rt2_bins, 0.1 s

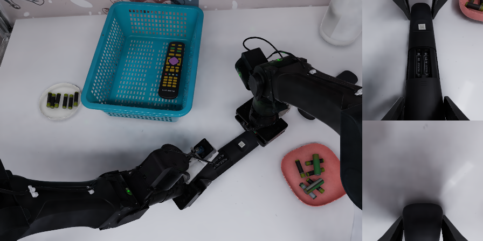R 353 -164 14, 0 -2 -100, -78 -63 1, 47. L 244 -25 27, 43 -58 -69, -79 -61 1, 49. Camera 10 -15 724, 47 4 -88, 3 -100 -3

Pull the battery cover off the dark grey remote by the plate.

0 127 129 132 133 132 128 251 127 129 129 126 126 128 238
